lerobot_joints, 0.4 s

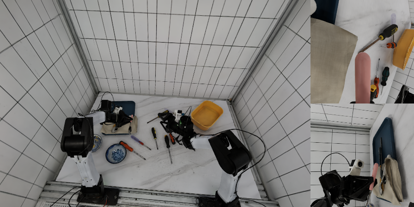R joints 30 111 51 49 -22 81, 408 13 145, 58 79 -17, -2 -20 -98, 80. L joints 6 109 67 -20 51 -37, 424 215 86, 36 -75 -56, 30 -47 83, 11. Camera -107 21 857, 67 4 -74, 8 -100 2
{"right_j1.pos": 29.9, "right_j2.pos": 110.8, "right_j3.pos": 50.5, "right_j4.pos": 49.2, "right_j5.pos": -22.4, "right_j6.pos": 80.7, "right_grip.pos": 88, "left_j1.pos": 6.0, "left_j2.pos": 109.5, "left_j3.pos": 67.0, "left_j4.pos": -20.3, "left_j5.pos": 51.0, "left_j6.pos": -37.2, "left_grip.pos": 12}

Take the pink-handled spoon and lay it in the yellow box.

{"right_j1.pos": 32.4, "right_j2.pos": 118.7, "right_j3.pos": 57.0, "right_j4.pos": 60.0, "right_j5.pos": -24.1, "right_j6.pos": 90.1, "right_grip.pos": 87, "left_j1.pos": 1.6, "left_j2.pos": 103.7, "left_j3.pos": 52.6, "left_j4.pos": 18.8, "left_j5.pos": 62.4, "left_j6.pos": -60.8, "left_grip.pos": 0}
